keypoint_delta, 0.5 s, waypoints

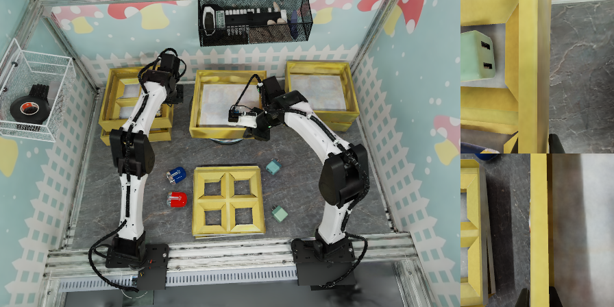R 53 811 490, -52 85 9, 5 -7 100, 9. L -233 857 677, -14 89 43, 99 13 6, 14. Camera 979, 0 89 45, 100 0 0

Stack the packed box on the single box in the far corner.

R497517498494494492493497484 L490511498473502493483499490
